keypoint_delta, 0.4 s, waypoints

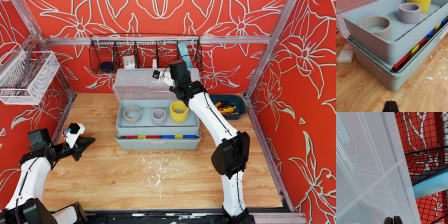R 44 547 676, -1 42 91, 28 -87 41, 0. L -332 681 418, 69 38 62, 67 0 -74, 0. Camera 877, -1 76 64, 100 1 0

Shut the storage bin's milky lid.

R504508502502510495501510497 L500500500500500500500500500
